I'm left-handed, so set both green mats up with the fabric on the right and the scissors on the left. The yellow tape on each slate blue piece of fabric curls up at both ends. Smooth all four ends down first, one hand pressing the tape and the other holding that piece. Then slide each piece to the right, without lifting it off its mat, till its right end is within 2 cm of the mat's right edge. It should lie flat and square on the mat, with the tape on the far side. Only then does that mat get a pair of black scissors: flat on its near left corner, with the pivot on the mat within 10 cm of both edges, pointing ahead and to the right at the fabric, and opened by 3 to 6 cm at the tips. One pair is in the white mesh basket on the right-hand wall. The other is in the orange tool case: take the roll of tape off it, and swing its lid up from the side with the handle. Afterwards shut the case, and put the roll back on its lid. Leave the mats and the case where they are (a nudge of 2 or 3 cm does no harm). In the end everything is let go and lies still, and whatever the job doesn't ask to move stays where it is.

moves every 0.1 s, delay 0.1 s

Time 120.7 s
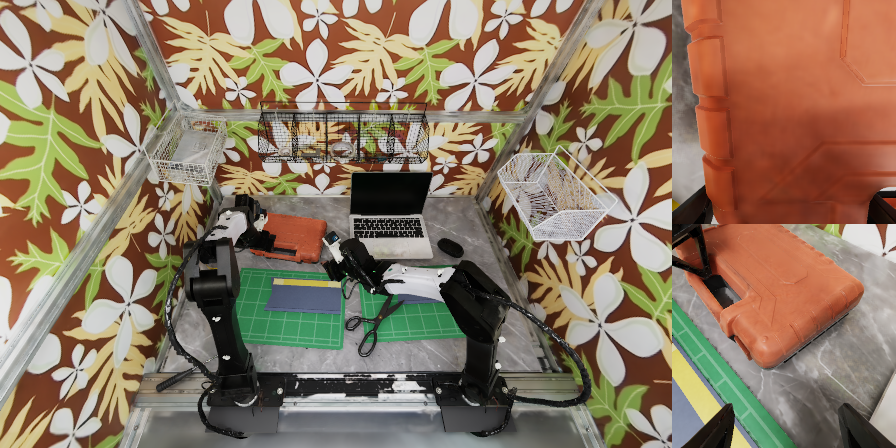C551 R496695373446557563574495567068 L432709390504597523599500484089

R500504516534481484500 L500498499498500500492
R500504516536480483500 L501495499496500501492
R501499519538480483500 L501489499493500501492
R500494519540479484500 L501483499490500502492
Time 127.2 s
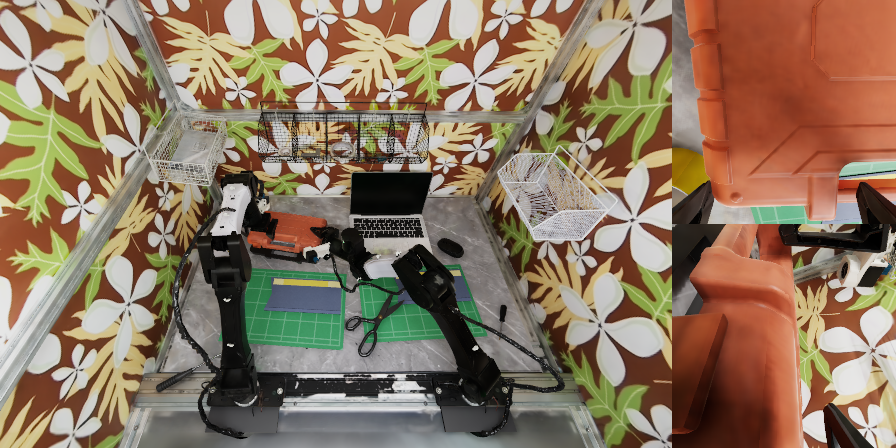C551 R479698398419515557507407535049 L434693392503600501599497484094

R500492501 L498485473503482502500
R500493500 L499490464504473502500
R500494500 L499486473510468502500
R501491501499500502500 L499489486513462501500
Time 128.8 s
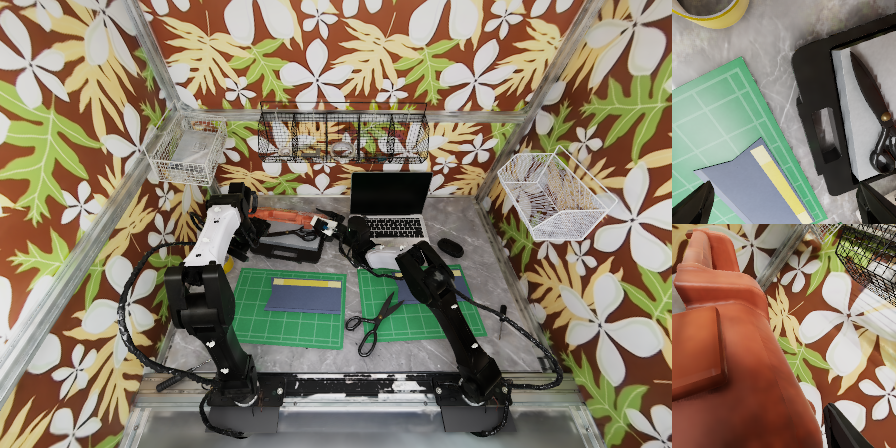C551 R481685409419498559547438562049 L436683373501599517545484588094

R513500527487508518500 L499505502
R512499523489507514500 L499504502
R512497520492506512500 L499504502
R510500516494505507500 L499504502
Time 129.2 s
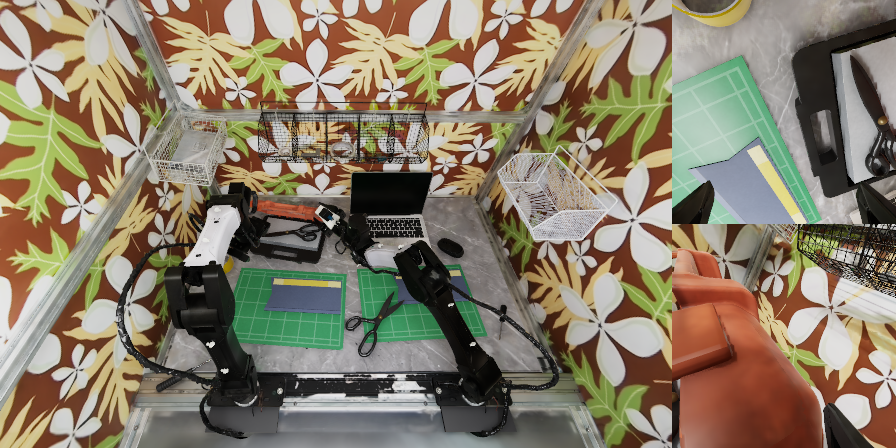C551 R482682414423491563560455566049 L436683373501598518542483589094

R509501514497504504500 L499503501
R509502512498504502500 L499502501
R508502510499504501500
R507503510499504501500
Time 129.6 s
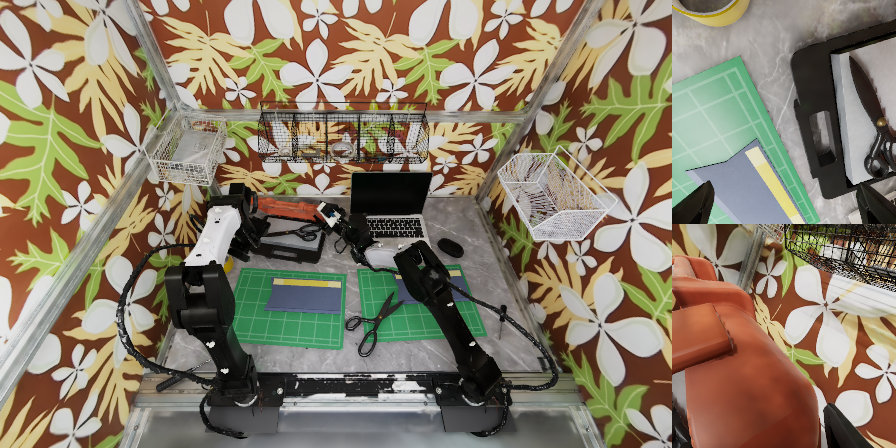C551 R483681416425490565563462567049 L437684374501598518541483589094

R507503510499504500500 L499502500
R507503509499503500500 L499502499
R506505506
R504506504
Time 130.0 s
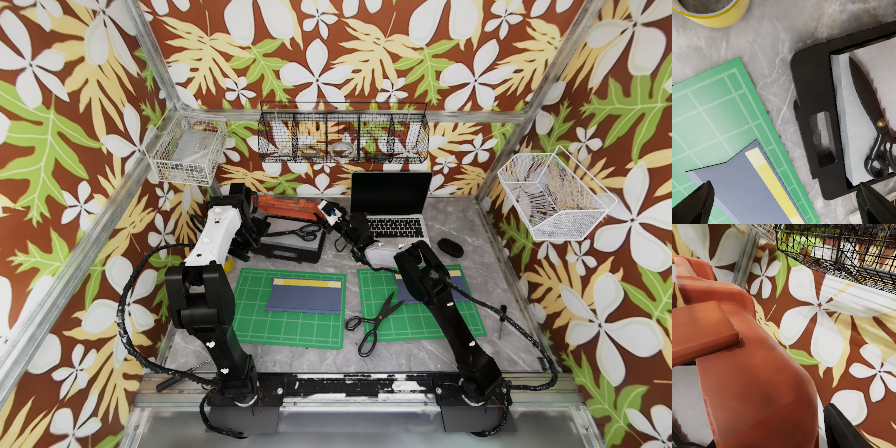C551 R484680418426489567565462566049 L436684373501598518541483589094

R500506501
R498507500
R498507499
R498507499
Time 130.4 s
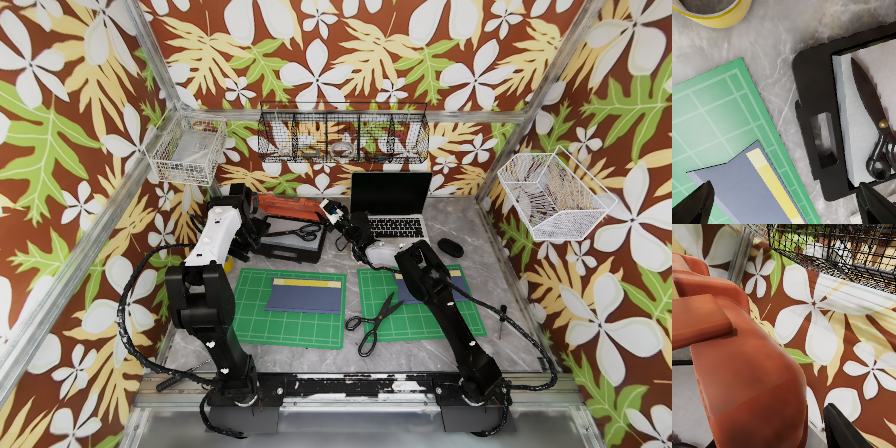C551 R485680419427488568566463565049 L436684373501598518541483589094

R498506498
R498506498
R498506498
R498506498
R498506498
R498506498
R498506498
R498505498
R498504498
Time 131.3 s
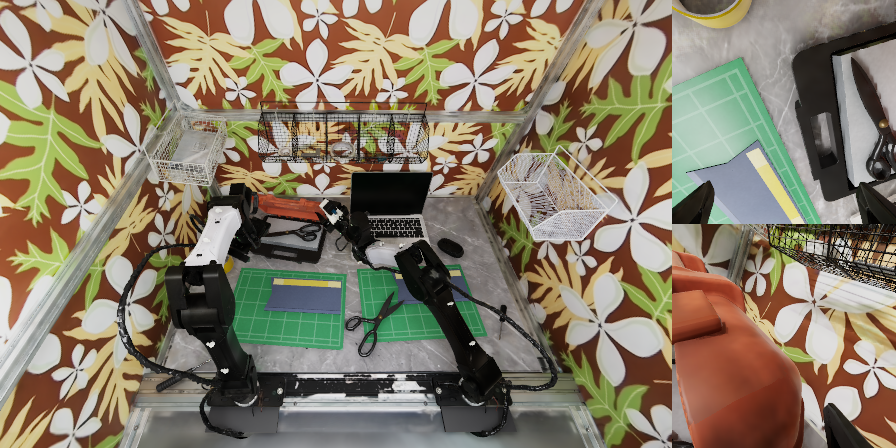C551 R485681419428489568566463565049 L436684373501598518541483590094

R498504498
R498503498
R499503499
R499502499
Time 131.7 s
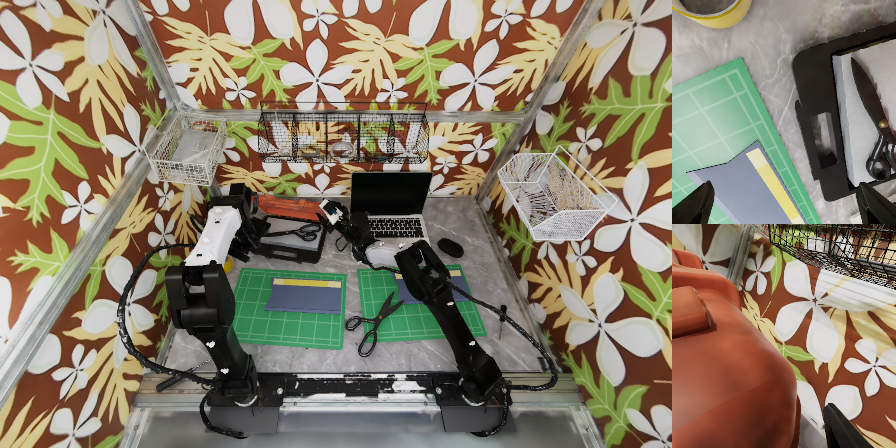C551 R485681419427490568566463565049 L436684373501598518541483590094

hold
hold
hold
hold
R501503503499501502500 L510502503502498498460
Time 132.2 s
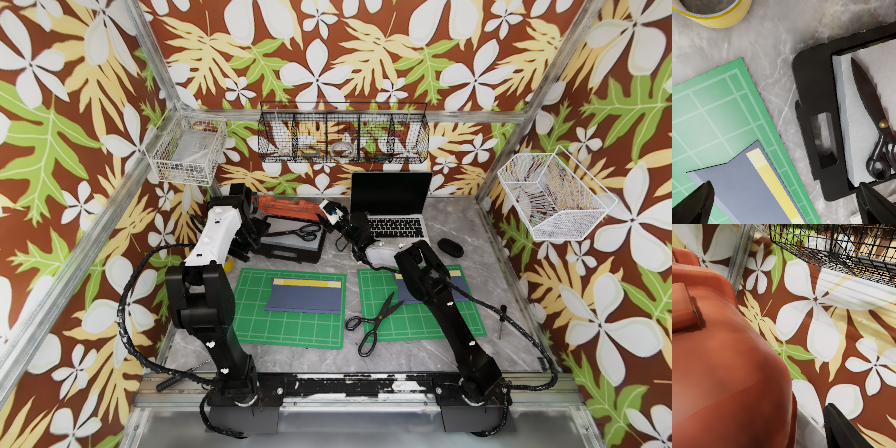C551 R485682419427490568566463565049 L436684373501598518541483590094

R502506505498501504500 L519505506504495495460
R503504508497502506500 L537509511508490490460
R503497509497502508500 L550509517512485486469
R504486512498503510500 L559507522516481483477
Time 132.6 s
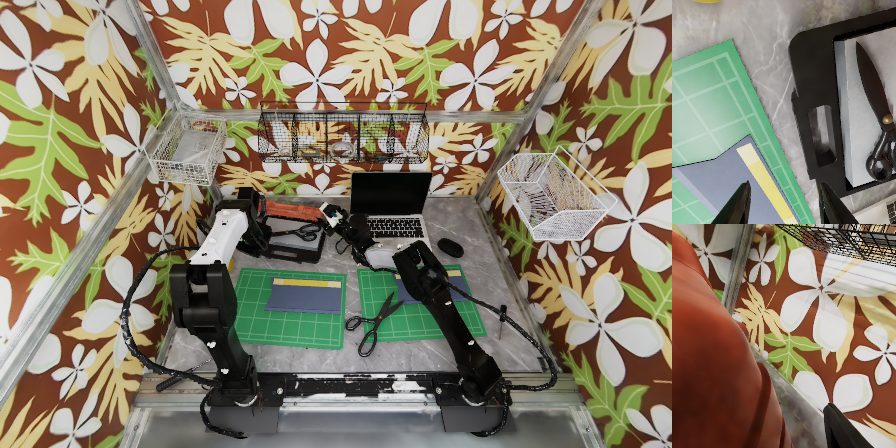C551 R485686419427492568566466567049 L443689374503598519537482591039

R505485515497504510500 L562503527519478481493
R507485517496504510500 L560502533519478480500
R508485518495504510500 L556502537518478480500
R509484517496504509500 L546502543515482484500
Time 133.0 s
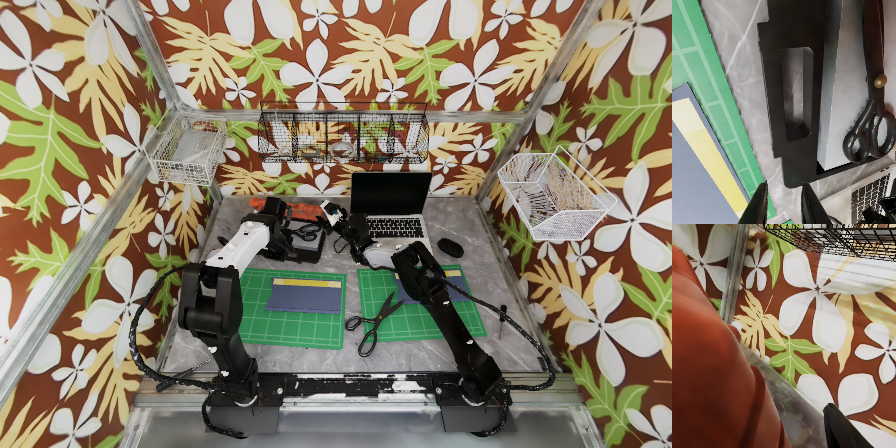C551 R484686421428490568568473568049 L462695378511594532518467593024

R509483517497504508500 L538507545512486487500
R509482514499504507500 L525511544507491492500
R509482513500504505500 L517508543506494495500
R509482511501504504500 L511499537506496497500
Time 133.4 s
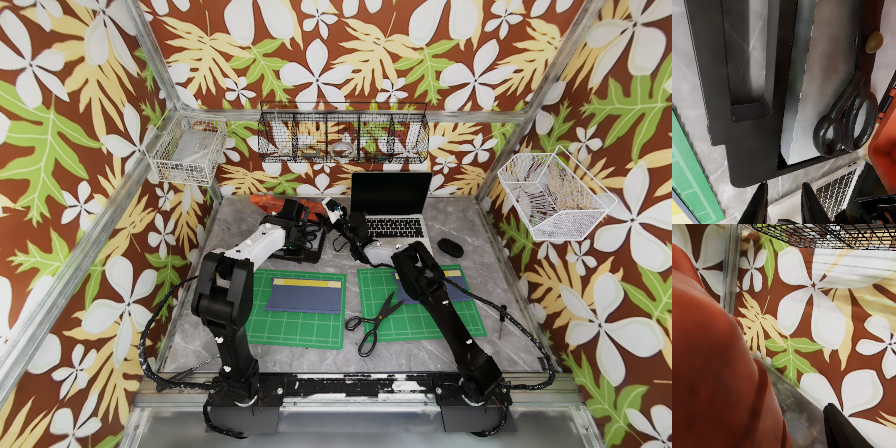C551 R484686422428490569569480569049 L473700387516590540504459591024

R509482511502504504500 L508496529506498498500
R509482510502504504500 L505496518504499498500
R509482510502504504500 L504497512503499499500
R509481510503504504500 L503497509
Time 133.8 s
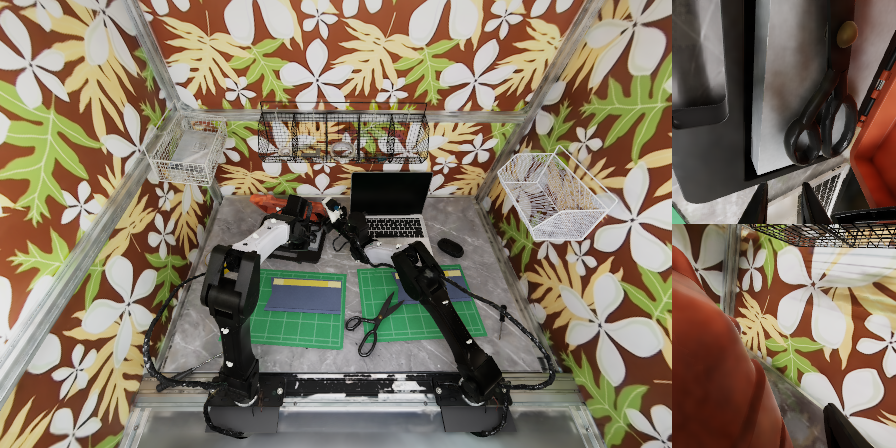C551 R484686423428491569569481570049 L475700394517589543501456590024

R509482510503504504500 L503496509
R508483508503504503500 L502496509
R506486505503503503500 L502496509
R503490502502501502500 L502497508
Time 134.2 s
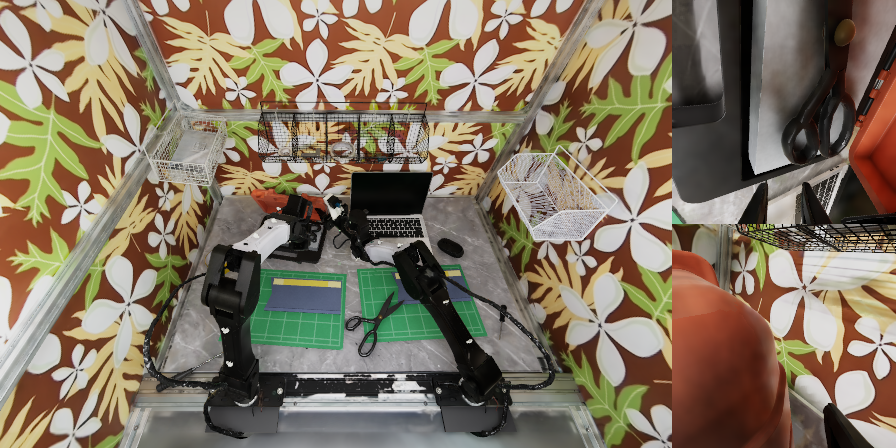C551 R486683425430489571571481567049 L475700395517588544500456590024

R499493498 L501499505
R497495496 L500500502
R496497496
R496497496
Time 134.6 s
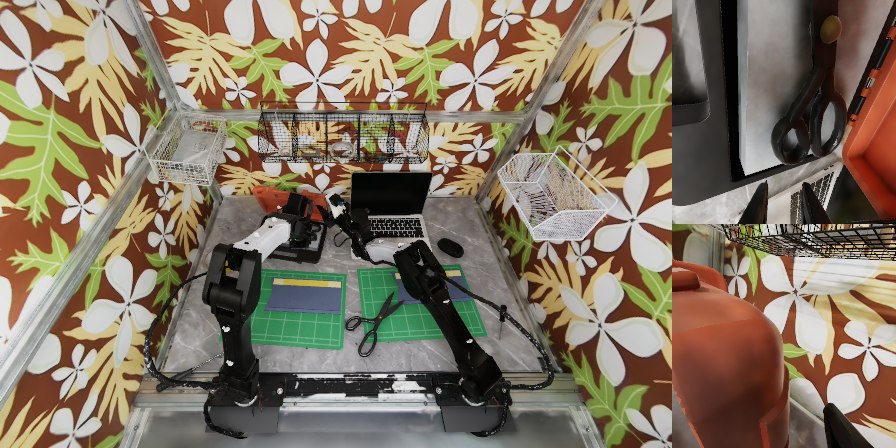C551 R487682426432487572573482566049 L475699396517588545500454589024

R496498496
R496498497
R497499497
R497499497
R497499497
R497499497
R498499498
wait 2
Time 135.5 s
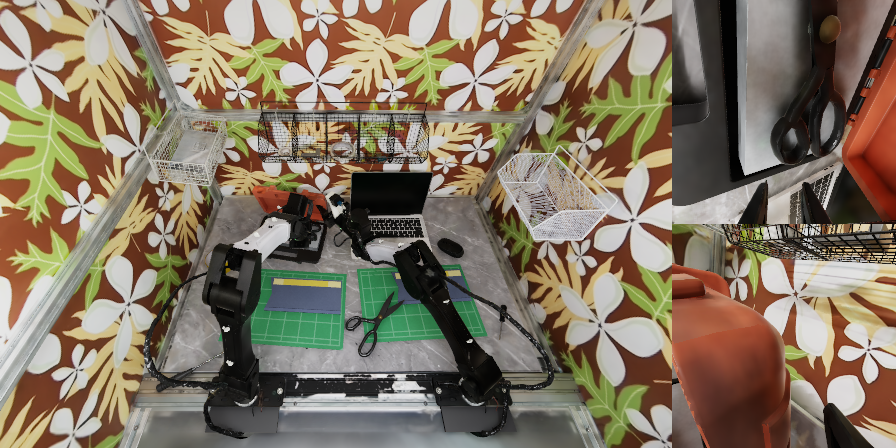C551 R487681426432487572573482566049 L475699396517588545500454589024

L501506501498496500500
L502511503496491501500
L503518506495489501500
L503522506494489501500
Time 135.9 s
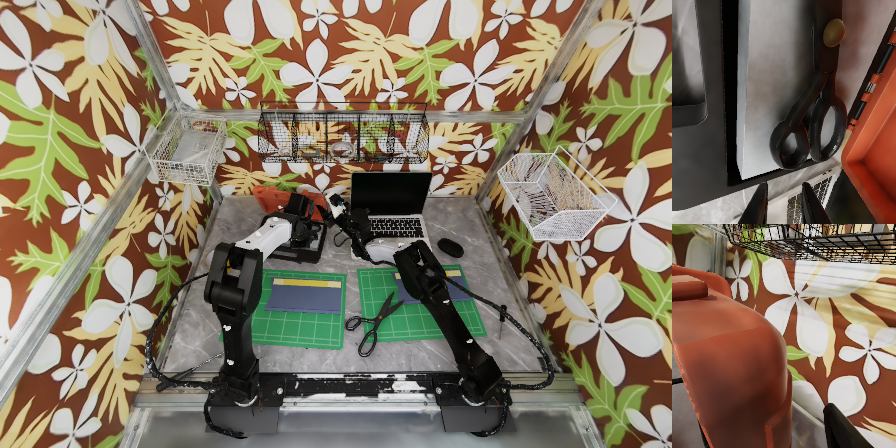C551 R487681426431487571573482566049 L476701397515588545496455589024

L501522505495491501500
R500503500 L500520505496494501500
R500505500 L500515504498496501500
R500505500 L501511504
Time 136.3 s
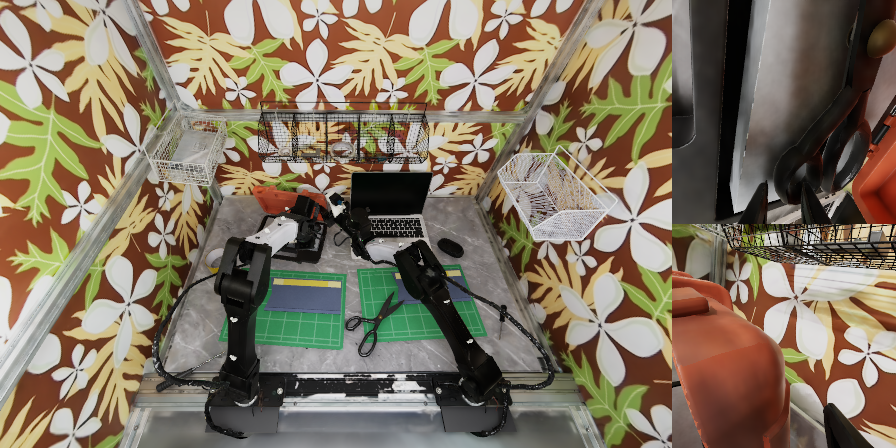C551 R487680426431486571573482566049 L476707399511590542490459591024

R500504500 L501506503
R500504500 L501506501
R500503500 L501506499
R500502500 L501506498
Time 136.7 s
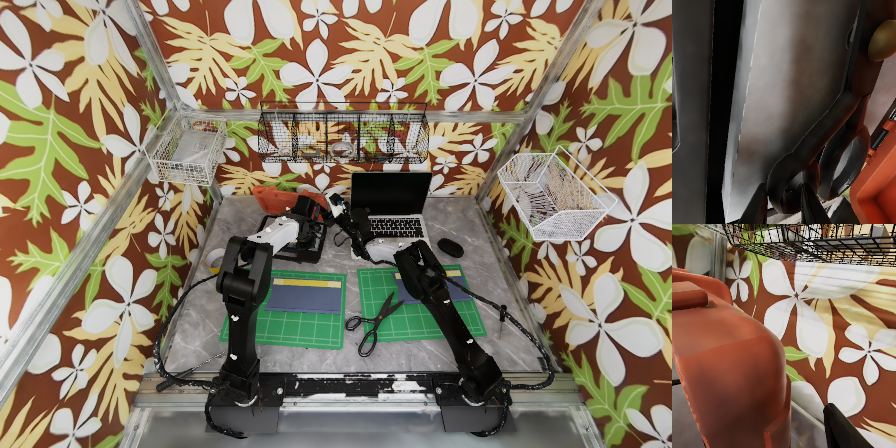C551 R487681426431487571572482566049 L476708401510590543489458590024

L501506498
L501506498
L500506498
L500506497
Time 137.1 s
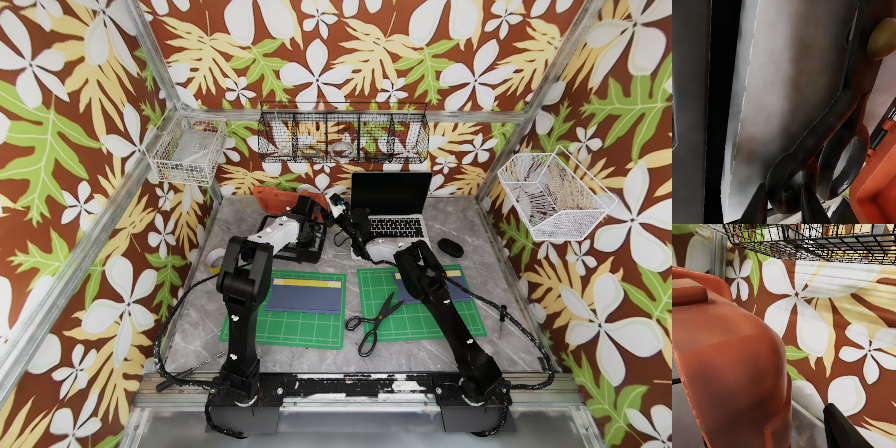C551 R487681426431487571572482566049 L477708401510590543488458590024

L500506497
L500506497
L499506497
L499506497498501500477
L499507496498501500477
L499505496498500500489
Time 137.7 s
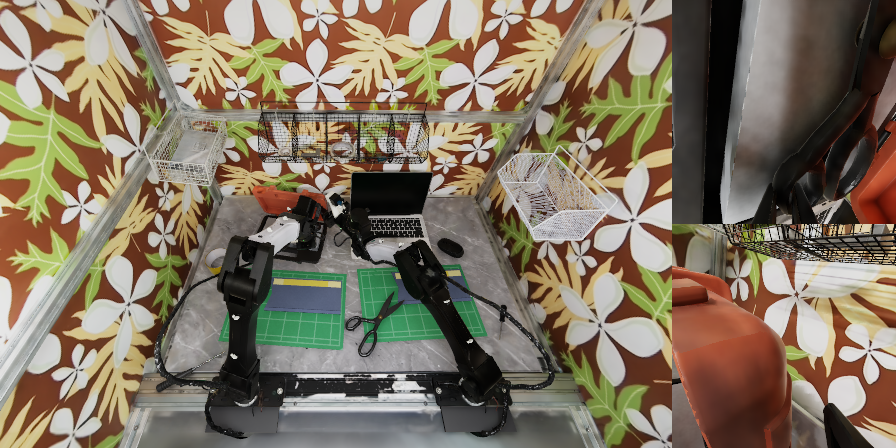C551 R487681426431487571572482566049 L477709401510590543488458590012

L499506495498501500489
L499506495498501500489
L499505495
L499506495
L499506495
L499506495
L499506495
L499505496
L499505495
L499500495
L499494493
L497483487
L495472481
L495467477
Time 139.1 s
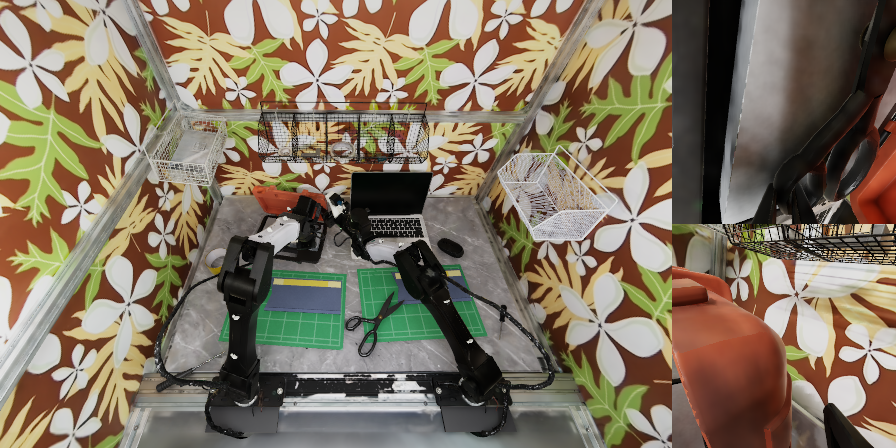C551 R487681426431487571572482566049 L477709401510590543488458590012

L494462475
L496463484
L499465495505501499490
L502466503507501498490
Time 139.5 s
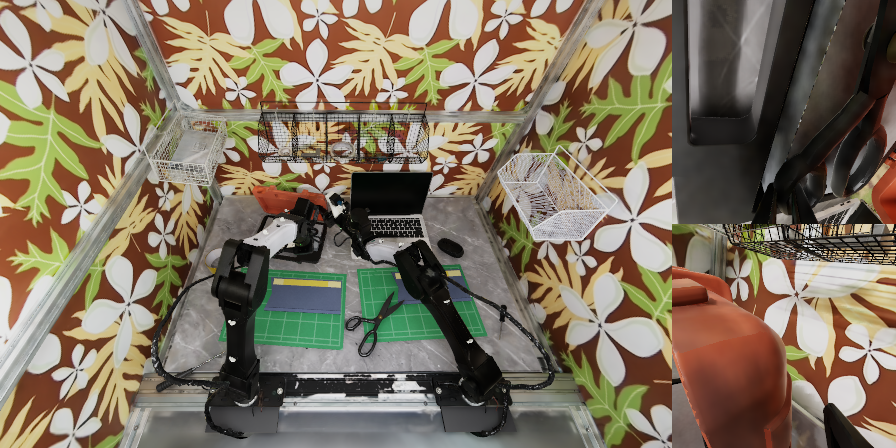C551 R487681426431487571572482566049 L475708393508593535489466593012

L502467505508501498490
L502467505508501498490
L502467505508501498490
L503468506508501498490
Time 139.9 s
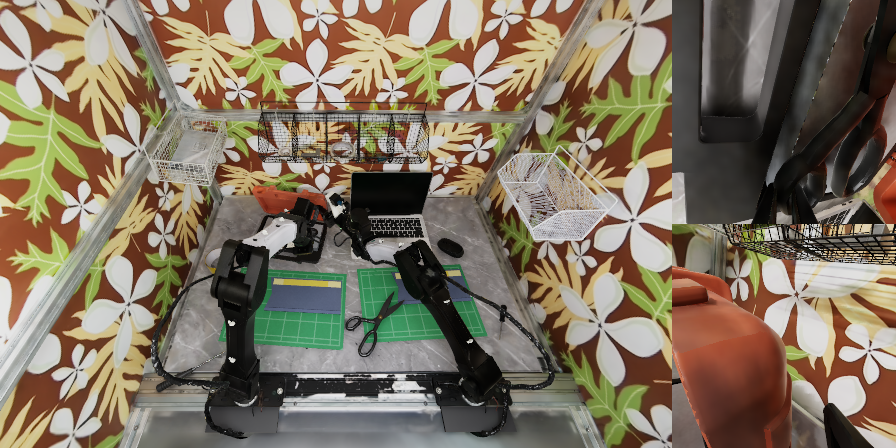C551 R487681426431487571572482566049 L474707392508593535489466593012

L503474507508501498490
L502484506505501499490
L502493505503500499490
L501498505
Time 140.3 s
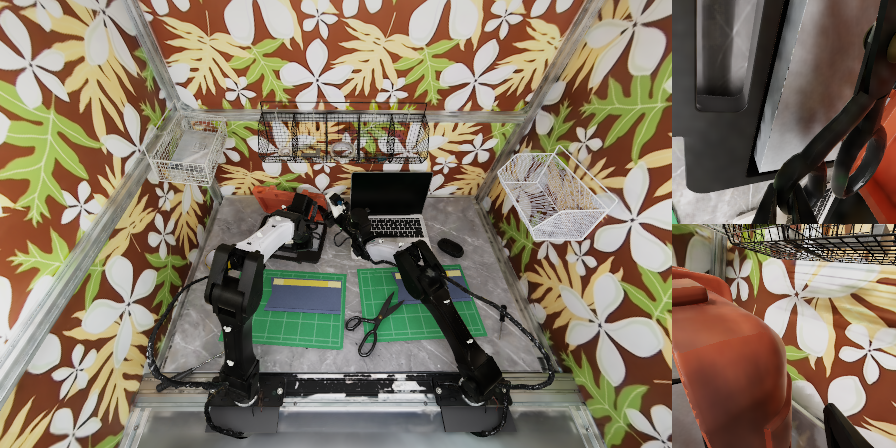C551 R487681426431487571572482566049 L475700393509591540489461591012

L501499505
L501499505
L501499505
L501499504
L501500503
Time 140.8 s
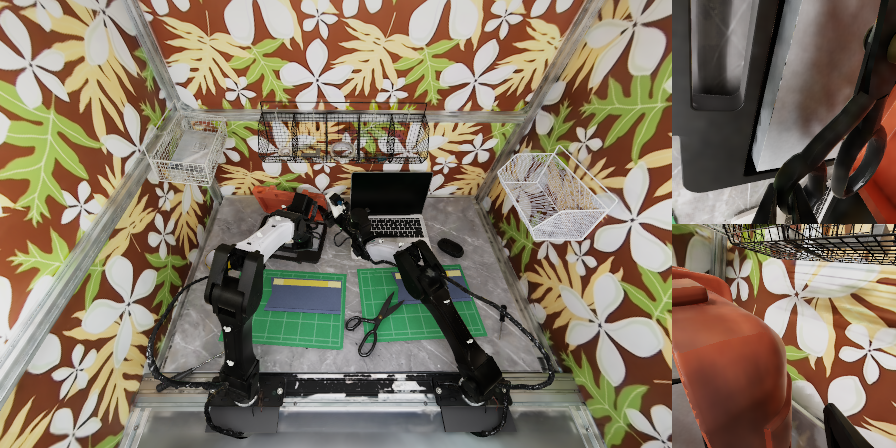C551 R487681426431487571572482566049 L475699393510591541488460591012

hold
L500502500
L500503500
L500503500
L500503499
L500503500
L500503500
L500503499
L500502499
L499502499
L500502499
L496500491499502501490
L493499482500504500490
L486496465500508500490
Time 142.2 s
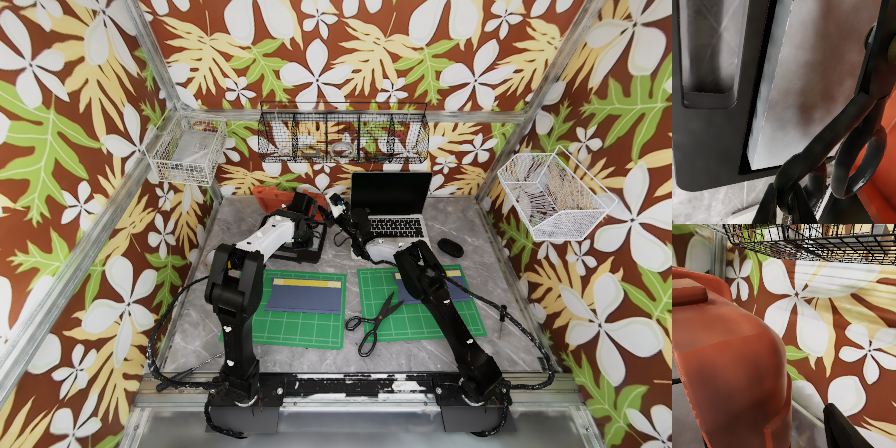C551 R487681426431487571572482566049 L475699394510590542488459591012

L481490451500511500490
L476480452502517500490
L474477458504523499490
L471485460504533499490
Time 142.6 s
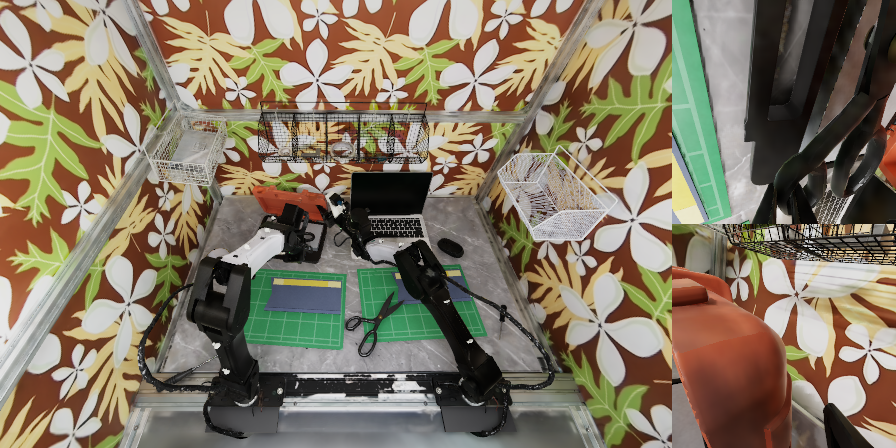C551 R487681426431487571572482566049 L470699380514591538498462592012

L469494458501542500490
L469498457500549501490
L472498457500555500490
L475498455500558499490
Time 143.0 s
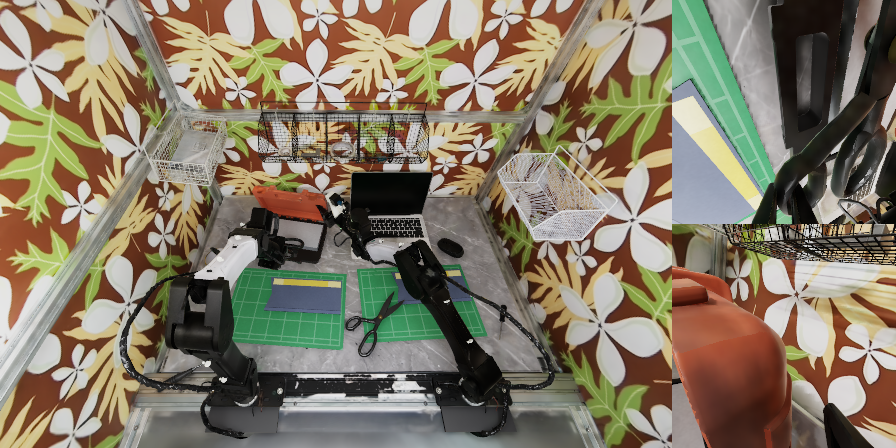C551 R487681426431487571572482566049 L457696371526591533527460588012

L477497453500560498490
L478496455500560497490
L478498456499561496490
L478500453498560495490
